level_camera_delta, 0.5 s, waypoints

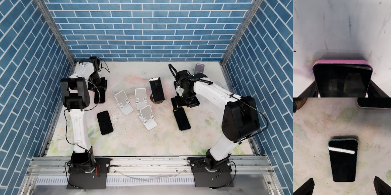R 207 760 425, 0 100 3, 98 0 21, 92. L -314 839 605, -2 100 3, 99 2 14, 71. Camera 854, 0 84 54, 100 0 0

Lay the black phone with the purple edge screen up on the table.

R500501499499500500501 L502501497498500498476
